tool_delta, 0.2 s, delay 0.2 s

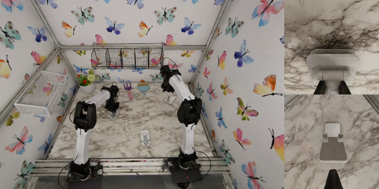R 215 684 616, 27 90 34, 79 0 -61, 0. L -226 840 524, 0 100 -1, 100 0 -7, 21. Camera 875, 0 77 64, 100 0 0

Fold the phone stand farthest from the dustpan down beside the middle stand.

L477510447500499498490
